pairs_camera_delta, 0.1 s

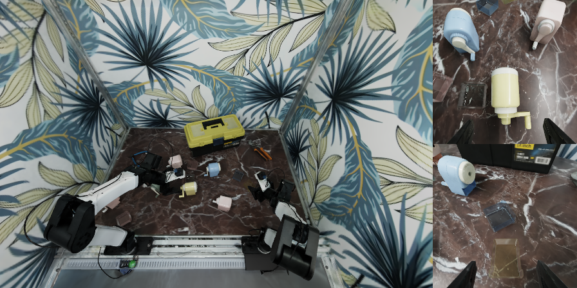R 205 218 879, -50 -24 83, 82 -43 37, 66. L -187 203 825, 67 38 64, 14 78 -61, 75. Camera 896, 2 -62 -79

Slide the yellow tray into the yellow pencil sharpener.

R: position x=-4 y=+8 z=+21 rotation rx=+0.1 ry=+0.0 rz=+0.0 grip=+1 | L: position x=+21 y=+7 z=+19 rotation rx=+0.2 ry=-0.5 rz=-0.7 grip=-1
